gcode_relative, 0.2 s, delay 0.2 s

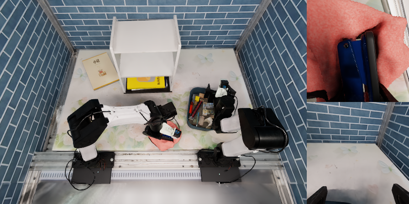R 354 -338 124, 97 -19 -16, -17 -98 12, 93. L 126 -18 40, -9 -16 -98, -92 38 3, 46. Camera -110 9 845, 46 0 -89, -1 -100 0

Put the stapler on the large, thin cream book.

T2 G91 G1 X16.8 Y36.6 Z14.3 A-0.3 B0.1 C10.5 S35.6
